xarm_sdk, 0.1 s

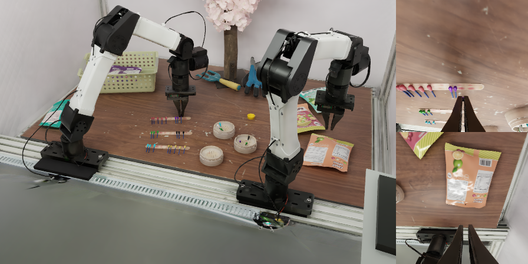R 204 -415 139, 4 1 -100, 1 -100 -1, 11. L 307 73 29, -13 -4 -99, 35 -94 0, 4. Camera -916 -390 828, 79 26 -56, 31 -95 0
right.set_servo_cartesian([203.8, -414.8, 139.4, -179.7, -2.2, 0.3])
right.set_gripper_position(101)
left.set_servo_cartesian([306.6, 72.8, 29.1, -179.8, 7.8, 20.5])
left.set_gripper_position(40)

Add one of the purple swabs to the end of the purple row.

right.set_servo_cartesian([203.8, -414.5, 139.5, -179.7, -2.3, 0.4])
right.set_gripper_position(103)
left.set_servo_cartesian([316.0, 73.6, 18.4, -179.4, 5.7, 20.6])
left.set_gripper_position(20)
